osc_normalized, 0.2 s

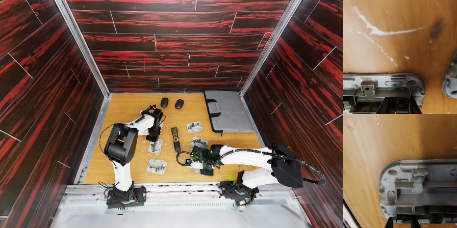R 101 -126 26, 0 0 -100, 97 -25 0, 19. L 311 158 28, -1 0 -100, 94 -33 -1, 18. Camera -109 90 862, 60 -5 -80, -7 -100 1

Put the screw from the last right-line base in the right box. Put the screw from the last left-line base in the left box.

[0.000, 0.000, 0.000, 0.000, 0.000, 0.000, 0.58, -0.001, 0.003, 0.002, 0.000, 0.000, 0.000, 0.57]
